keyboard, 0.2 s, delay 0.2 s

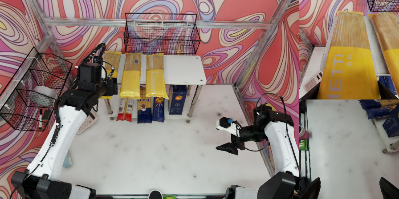R 304 677 339, -68 71 19, 27 0 96, 93. L -183 529 522, 3 55 84, 100 -1 -3, 77. Camera 891, 1 78 63, 100 -1 0

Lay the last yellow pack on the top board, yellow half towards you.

L> f2 s1 z16
